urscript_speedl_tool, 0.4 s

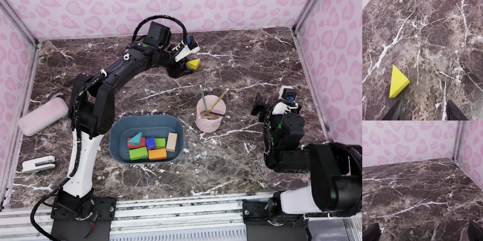R 312 741 407, 7 21 97, 100 5 -8, 94. L 25 768 556, 71 67 22, 31 -1 -95, 51. Camera 851, 0 92 40, 100 0 0

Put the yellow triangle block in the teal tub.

speedl(in_tool([0.000, 0.000, 0.000, 0.00, 0.00, 0.00]), a=5) # right
rq_move(1) # right
speedl(in_tool([0.005, -0.035, 0.033, 0.00, 0.05, 0.00]), a=5) # left
rq_move(115) # left
